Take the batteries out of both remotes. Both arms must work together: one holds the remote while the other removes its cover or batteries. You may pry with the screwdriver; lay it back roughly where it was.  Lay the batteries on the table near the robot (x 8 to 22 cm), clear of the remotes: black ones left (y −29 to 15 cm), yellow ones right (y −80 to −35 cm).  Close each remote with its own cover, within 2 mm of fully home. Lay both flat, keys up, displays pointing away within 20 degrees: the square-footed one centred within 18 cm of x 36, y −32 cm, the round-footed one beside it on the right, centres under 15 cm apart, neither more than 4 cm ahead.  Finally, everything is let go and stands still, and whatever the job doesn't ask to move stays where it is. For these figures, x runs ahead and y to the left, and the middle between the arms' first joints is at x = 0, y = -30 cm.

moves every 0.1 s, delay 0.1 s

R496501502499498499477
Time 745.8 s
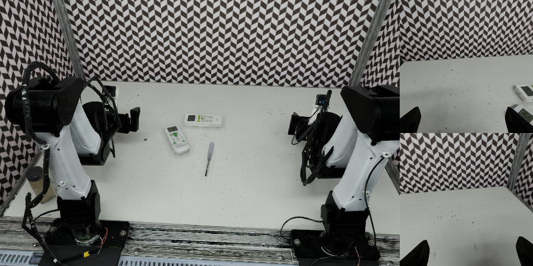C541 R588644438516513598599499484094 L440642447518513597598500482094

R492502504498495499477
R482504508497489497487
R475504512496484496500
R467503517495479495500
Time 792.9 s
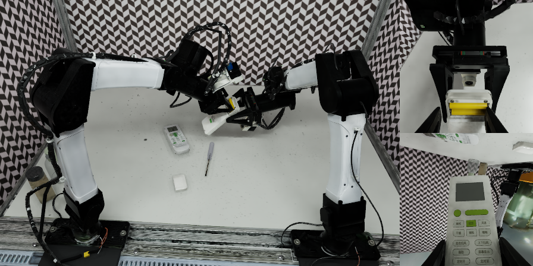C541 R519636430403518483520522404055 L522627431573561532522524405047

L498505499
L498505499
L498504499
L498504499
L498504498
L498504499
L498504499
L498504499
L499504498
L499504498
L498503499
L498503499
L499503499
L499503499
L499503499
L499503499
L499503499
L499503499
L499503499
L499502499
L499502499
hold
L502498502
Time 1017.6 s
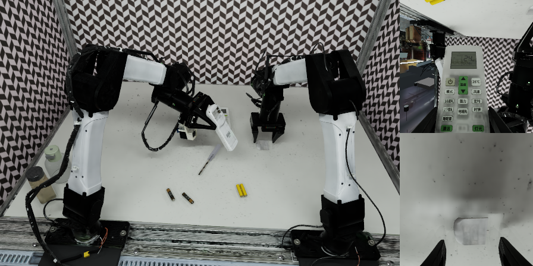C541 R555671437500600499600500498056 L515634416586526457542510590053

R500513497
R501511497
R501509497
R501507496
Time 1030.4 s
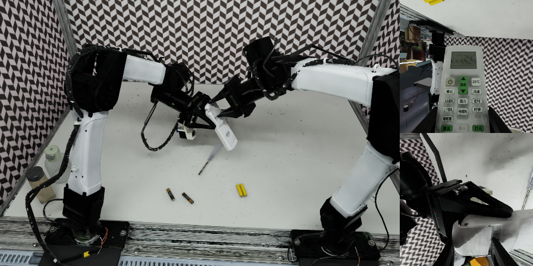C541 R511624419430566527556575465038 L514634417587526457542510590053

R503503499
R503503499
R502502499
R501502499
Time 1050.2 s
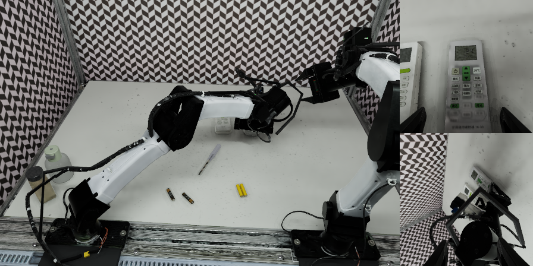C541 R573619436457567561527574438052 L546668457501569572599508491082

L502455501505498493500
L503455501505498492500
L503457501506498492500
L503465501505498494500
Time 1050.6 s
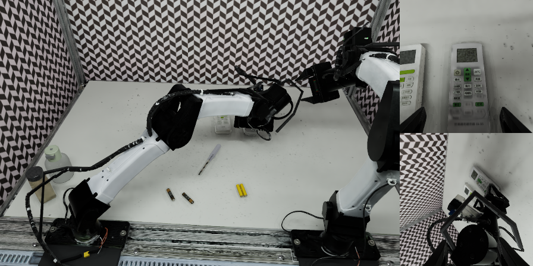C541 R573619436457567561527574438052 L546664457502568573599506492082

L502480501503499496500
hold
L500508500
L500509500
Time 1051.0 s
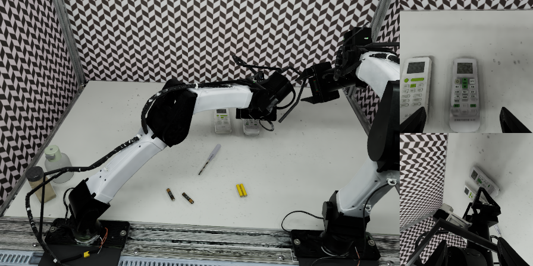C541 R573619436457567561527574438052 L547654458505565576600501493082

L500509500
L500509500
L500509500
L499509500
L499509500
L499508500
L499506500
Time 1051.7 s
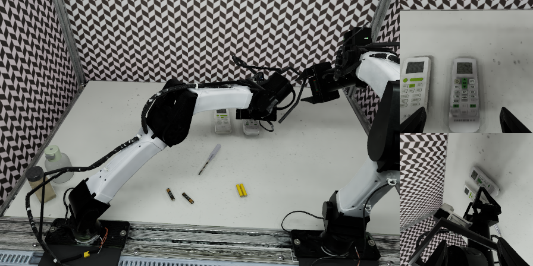C541 R573619436457567561527574438052 L547655458505565576600501493082

L499506500
L499506500
L499505500
L500505500
L500505500
L500504500
L500504500
L500503500
L500502500
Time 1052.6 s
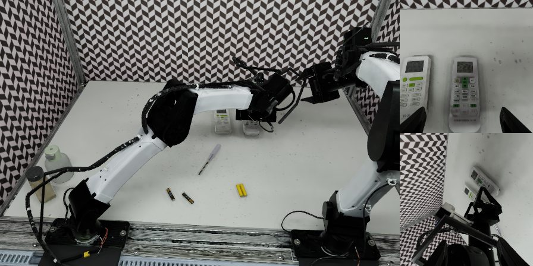C541 R573619436457567561527574438052 L547656458504565576600501493082

hold
hold
hold
hold
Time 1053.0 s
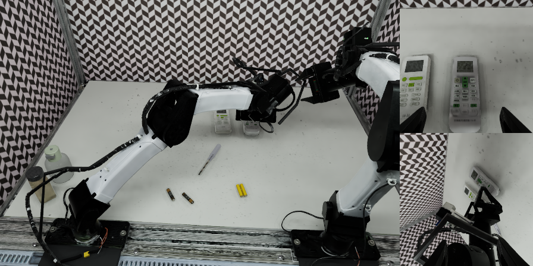C541 R573619436457567561527574438052 L546656458504565576600501493082

done
